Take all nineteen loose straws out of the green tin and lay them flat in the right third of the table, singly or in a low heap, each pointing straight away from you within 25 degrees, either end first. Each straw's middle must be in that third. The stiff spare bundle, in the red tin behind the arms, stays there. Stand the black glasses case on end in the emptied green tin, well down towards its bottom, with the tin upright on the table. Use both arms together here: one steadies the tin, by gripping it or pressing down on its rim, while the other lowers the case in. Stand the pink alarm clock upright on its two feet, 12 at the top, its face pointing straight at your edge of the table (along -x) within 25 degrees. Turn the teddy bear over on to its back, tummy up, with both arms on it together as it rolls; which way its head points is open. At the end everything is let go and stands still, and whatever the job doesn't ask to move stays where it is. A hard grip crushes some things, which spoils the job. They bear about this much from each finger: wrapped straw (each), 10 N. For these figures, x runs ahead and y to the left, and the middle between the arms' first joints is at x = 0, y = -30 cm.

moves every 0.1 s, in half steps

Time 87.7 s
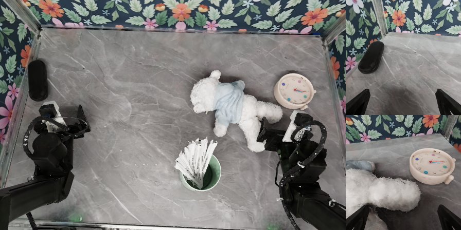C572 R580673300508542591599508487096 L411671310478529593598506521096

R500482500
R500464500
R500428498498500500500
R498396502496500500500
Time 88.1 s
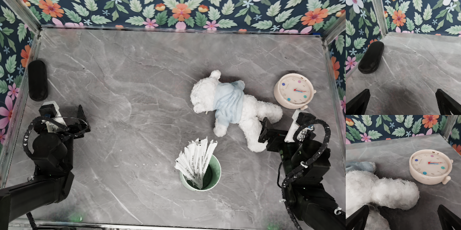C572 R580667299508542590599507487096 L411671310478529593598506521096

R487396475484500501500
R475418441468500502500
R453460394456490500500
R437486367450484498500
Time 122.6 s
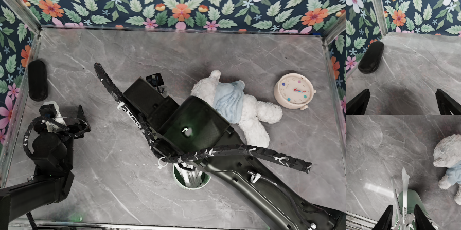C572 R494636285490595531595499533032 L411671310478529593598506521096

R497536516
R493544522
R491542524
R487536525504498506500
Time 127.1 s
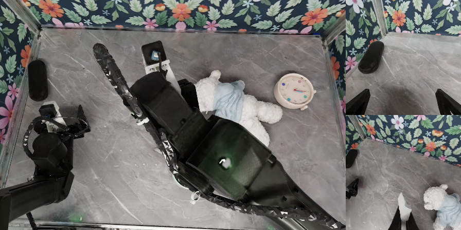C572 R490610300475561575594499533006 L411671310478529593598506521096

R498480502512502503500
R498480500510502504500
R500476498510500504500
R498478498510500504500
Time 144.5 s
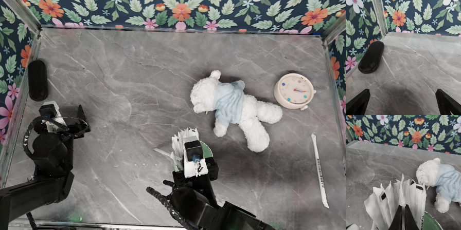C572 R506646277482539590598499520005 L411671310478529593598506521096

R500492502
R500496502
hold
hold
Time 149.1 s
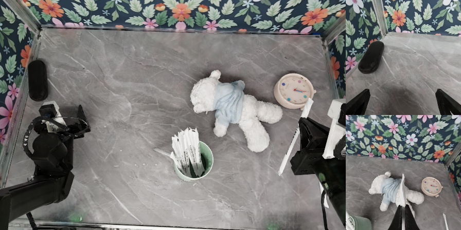C572 R563609280495546588600500506006 L411671310478529593598506521096

R584596466456484500500
R580612464450484502500
R574618464448482503500
R570622466448484505500
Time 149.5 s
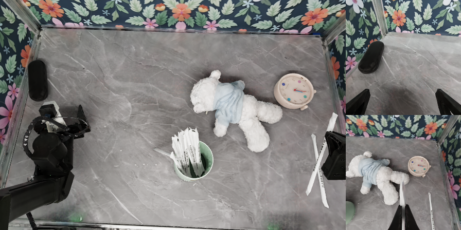C572 R584624276499566575600500501006 L411671310478529593598506521096

R569624471448486505500
R567630475448488505500
R567626479450492502500
R563632487448496501500
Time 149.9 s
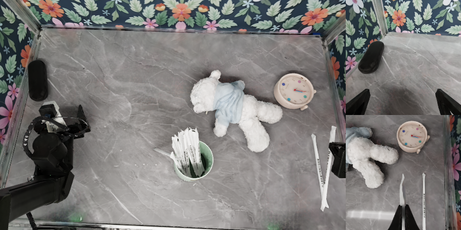C572 R597645274497585553600503500006 L411671310478529593598506521096

R560638491446500499500
R550646504444504495500
R545650514441508491500
R531624518459506490500
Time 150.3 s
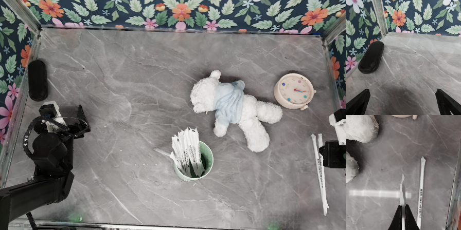C572 R605670275496597524600504499006 L411671310478529593598506521096

R517596521476506491500
R513568523494506492500
R507566526498504496500
R501562520
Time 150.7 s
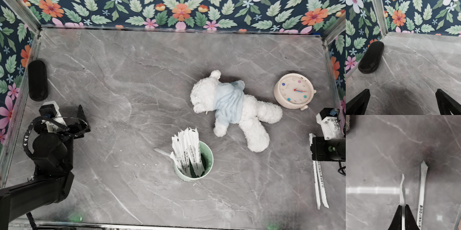C572 R607683279500598518600501497006 L411671310478529593598506521096

R497552514
R495534510
R494524508
R492518502
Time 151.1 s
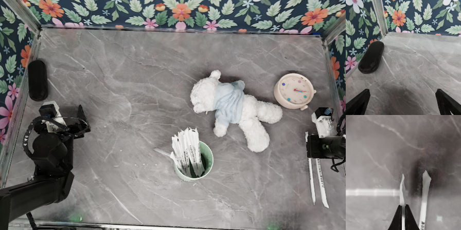C572 R608687281501598519600500497006 L411671310478529593598506521096

R490516496
R490512495496502502515
R490512493496502502515
R490510491494502502509
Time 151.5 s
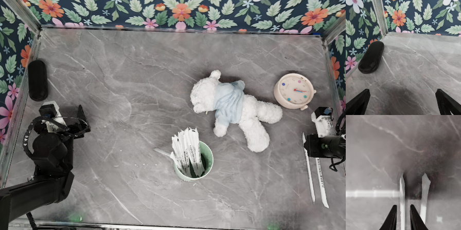C572 R608688282502598520600499497020 L411671310478529593598506521096

R488510491494502504500
R490508491494500504500
R492508490494500504500
R494504490
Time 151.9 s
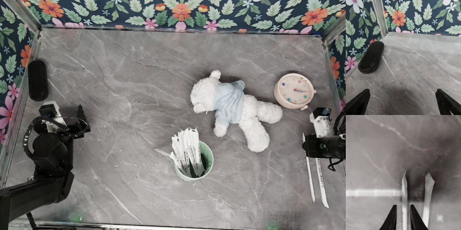C572 R607689282501598519600500496020 L411671310478529593598506521096

R496502492
R496500496
hold
hold
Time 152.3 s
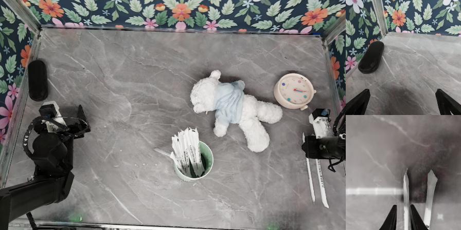C572 R607689281500599517600500496020 L411671310478529593598506521096

hold
hold
R500480502
R500462502
R498422502510494502500
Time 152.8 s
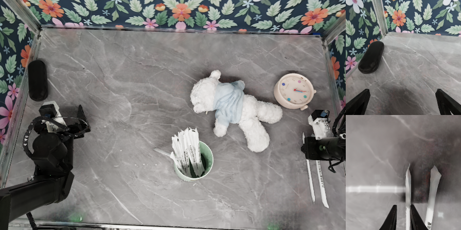C572 R606689279499599514600502496020 L411671310478529593598506521096

R498382510522488503500
R480354503543474510500
R460346492555462515500
R427362472557454521518
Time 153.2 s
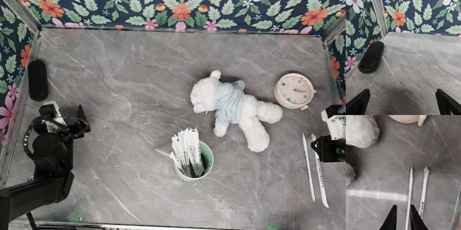C572 R603669279493594533600505507024 L411671310478529593598506521096

R396378459557448523518
R371400450553448525523
R363408449555448525514
R359416449555452525520
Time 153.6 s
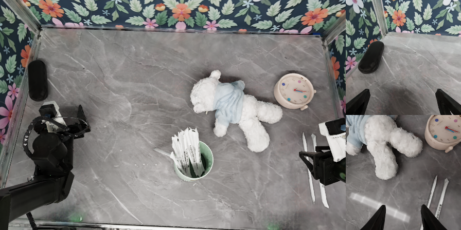C572 R586654271474581553594510531053 L411671310478529593598506521096

R355420451553454525513
R348428453553454525518
R344432456553454525512
R346440462553456525508
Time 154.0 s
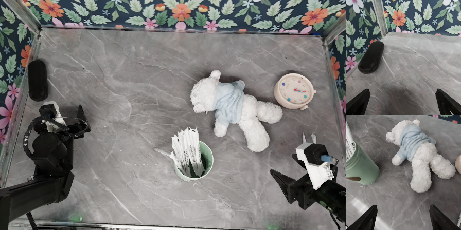C572 R562646262452563562583508556074 L411671310478529593598506521096

R352442471553460525500
R369448486547470524500
R388450502541482522500
R411456522529502515500
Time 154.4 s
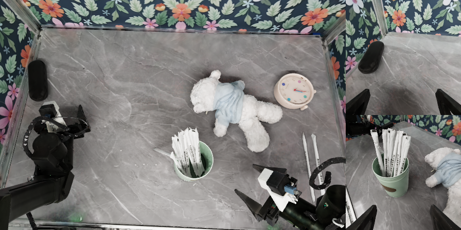C572 R538644254431547555564504577074 L411671310478529593598506521096

R422458536523516511500
R429464556520524509500
R432476573518530509500
R454480576517530511500
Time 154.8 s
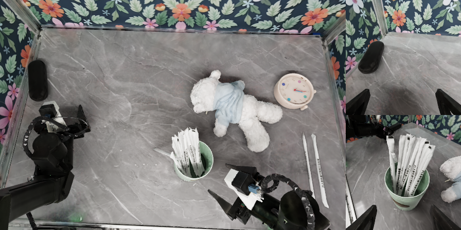C572 R523647256430548553562503579074 L411671310478529593598506521096

R470470572521528513500
R489452555523522517500
R494442538523516517500
R497448526521510515500
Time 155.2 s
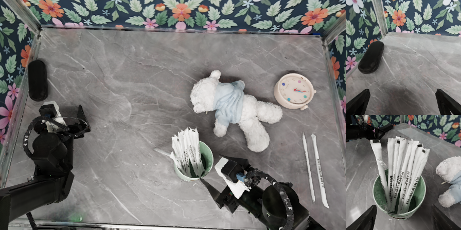C572 R520648262434546559568502574074 L411671310478529593598506521096

R499456520517508511500
R499460516515506511500
R499464514514506509500
R499466512512504509500
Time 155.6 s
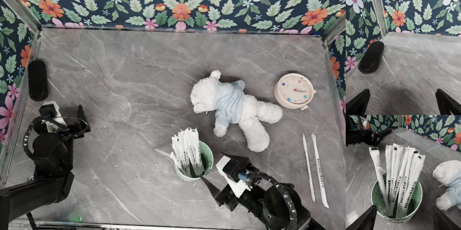C572 R520645263434543562569501572074 L411671310478529593598506521096

R500474508510502507500
R500482504506502504500
R500492502
hold
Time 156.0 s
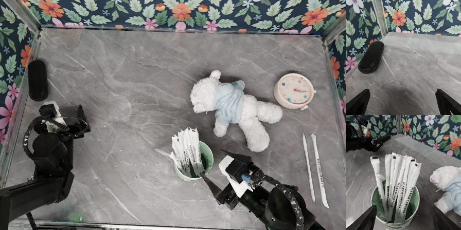C572 R520643264434538565570500571074 L411671310478529593598506521096

hold
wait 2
R492506506
R485510513
R469518526500498500508
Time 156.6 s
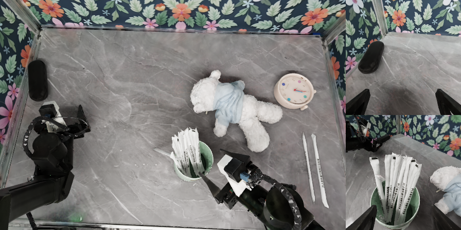C572 R519643265434539564570500572076 L411671310478529593598506521096

R458522536500500500508
R456516540502500502506
R458504540504500504500
R462484540508502508500
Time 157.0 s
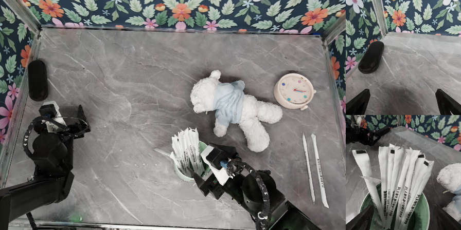C572 R513651270435544562569500572083 L411671310478529593598506521096

R462474540508502510500
R460470540508500510500
R462472540508500508500
R462476540508500506500
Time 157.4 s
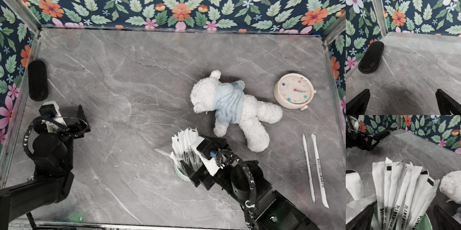C572 R508651275435542563570500572083 L411671310478529593598506521096

R462480538506500506500
R466482534506500506500
R470482532506500504500
R475482523504500504500
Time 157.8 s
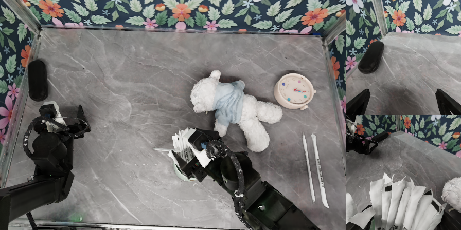C572 R504651280435541564570500571083 L411671310478529593598506521096

R481482517
R487484511
R490488506
R490488506
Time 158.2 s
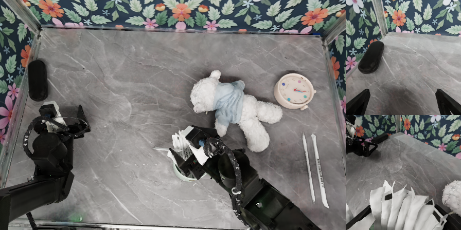C572 R503650281435541564570500571083 L411671310478529593598506521096

R490490506
R490490506
R492490504
R496494500
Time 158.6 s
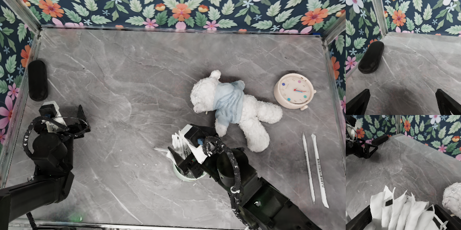C572 R502649282434540564570500571083 L411671310478529593598506521096

hold
hold
hold
R500500498500500500495
R500500498500500500495
